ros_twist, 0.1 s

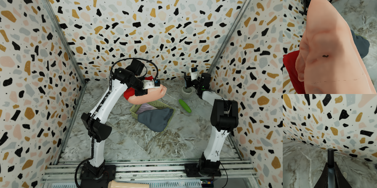R 603 -305 191, 90 34 -26, 35 -94 1, 14. L 374 14 300, 30 -52 -80, -94 -1 -34, 4. Camera -125 62 875, 64 -2 -77, -2 -100 0

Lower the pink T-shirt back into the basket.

right_twist: {linear: {x: 0.006, y: -0.007, z: -0.001}, angular: {x: 0.02, y: -0.01, z: -0.04}}
right_gripper: {position: 0.000}
left_twist: {linear: {x: 0.002, y: -0.053, z: -0.002}, angular: {x: -0.02, y: -0.02, z: -0.05}}
left_gripper: {position: 0.000}
